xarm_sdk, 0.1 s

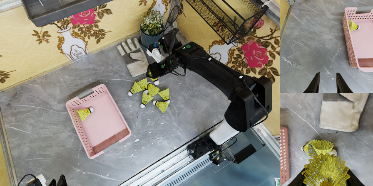R 413 -224 123, 31 35 -88, 8 -94 -34, 60. L 185 303 173, 74 0 -67, 0 -100 0, 29. Camera 155 -3 754, 29 -17 -94, -48 -88 1
right.set_servo_cartesian([413.3, -223.8, 122.5, -158.9, -18.7, -2.1])
right.set_gripper_position(550)
left.set_servo_cartesian([184.8, 302.6, 173.3, 179.7, -48.0, 0.0])
left.set_gripper_position(272)

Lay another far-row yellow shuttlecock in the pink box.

right.set_servo_cartesian([409.0, -224.9, 127.7, -158.7, -18.8, -2.4])
right.set_gripper_position(516)
left.set_servo_cartesian([184.7, 302.6, 173.2, 179.7, -48.0, 0.0])
left.set_gripper_position(274)
